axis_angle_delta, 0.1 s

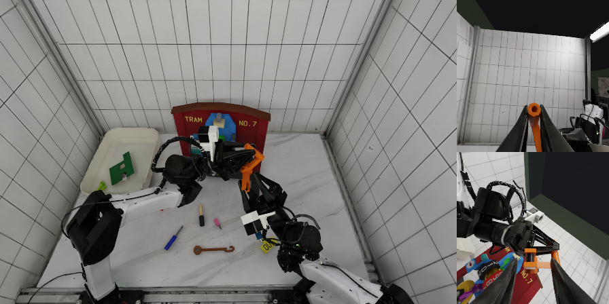R 221 -119 360, 57 59 58, -2 -69 72, 49. L 274 -120 421, -3 -86 52, -99 8 7, 16. Camera -120 -62 880, 64 0 -76, 0 -100 0

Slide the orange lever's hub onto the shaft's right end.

right position: 0.2 0.3 -0.4; rotation: -0.48 0.76 0.45 1.3; gripper: 4.9
left position: 0.0 0.0 0.0; gripper: 0.0
